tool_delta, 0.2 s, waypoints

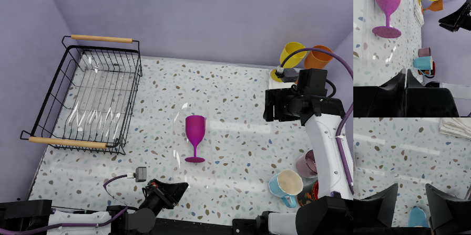R 327 684 350, -5 84 54, 100 0 9, 56. L 18 750 127, 59 21 78, 39 -92 -5, 3. Camera 867, 0 90 44, 100 0 0

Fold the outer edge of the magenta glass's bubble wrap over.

R500500500500500500500 L500500500500500500527
